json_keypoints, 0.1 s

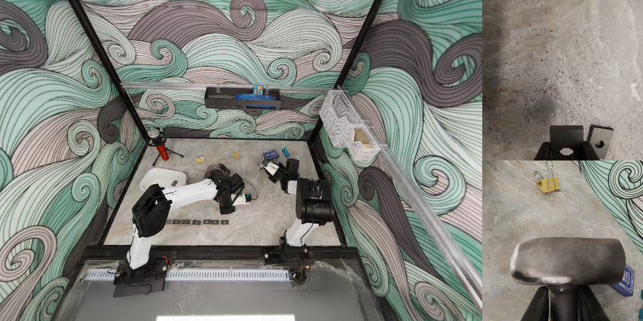R 414 -290 113, 80 43 -42, 59 -65 47, 20. L 215 -71 60, 1 -17 -99, -100 -8 1, 22. Camera -146 -61 882, 62 -10 -77, -12 -99 3
{"right": {"points": [317.9, -341.9, 163.1, 402.1, -277.1, 103.8, 426.0, -303.2, 122.6]}, "left": {"points": [214.0, -50.9, 178.7, 193.9, -73.1, 60.6, 235.7, -69.9, 60.3]}}

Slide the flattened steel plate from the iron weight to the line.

{"right": {"points": [319.9, -336.7, 167.9, 411.8, -288.8, 106.7, 422.2, -304.6, 113.2]}, "left": {"points": [182.6, -55.8, 186.9, 164.5, -82.9, 70.3, 195.5, -86.2, 70.4]}}
